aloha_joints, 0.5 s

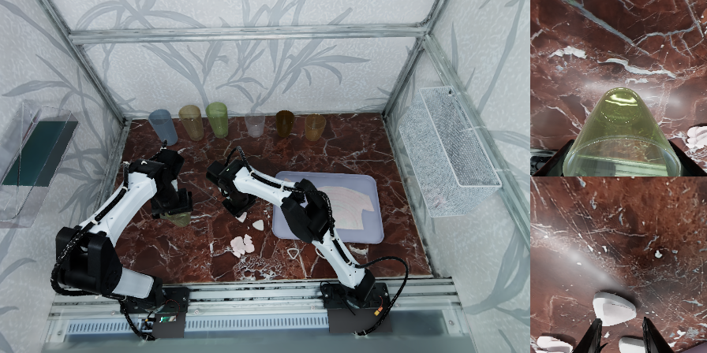R joints 51 134 112 -69 0 10, 282 45 34, -2 -2 -100, 66 -75 0, 36. L joints -14 85 66 -71 0 -27, 241 241 122, -1 0 -100, 21 -98 0, 72. Camera -132 -36 963, 51 0 -86, -2 -100 -1
[-0.252, 1.486, 1.155, -1.232, -0.002, -0.468, 0.76, 0.899, 2.340, 1.961, -1.203, 0.002, 0.169, 0.38]

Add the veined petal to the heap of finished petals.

[-0.252, 1.486, 1.155, -1.232, -0.002, -0.468, 0.55, 0.900, 2.345, 1.949, -1.188, -0.001, 0.173, 0.37]
